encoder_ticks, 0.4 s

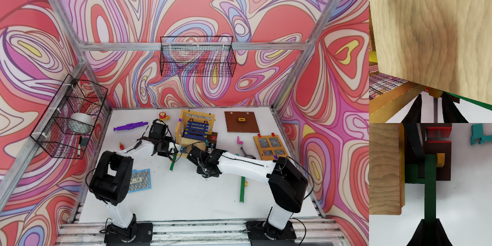R joints 54 103 70 -48 20 65, 259 -53 78, 38 -7 -92, -23 -97 -1, 14. L joints -20 101 61 -17 13 85, 388 126 74, 42 -38 -82, -84 19 -51, 25. Camera -119 63 905, 63 -1 -77, -2 -100 -1
2662,3216,2843,1505,2278,2784,14,1817,3200,2737,1855,2194,3017,25

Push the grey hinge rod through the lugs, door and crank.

2662,3216,2843,1505,2278,2784,0,1832,3116,2739,1758,2196,3033,26
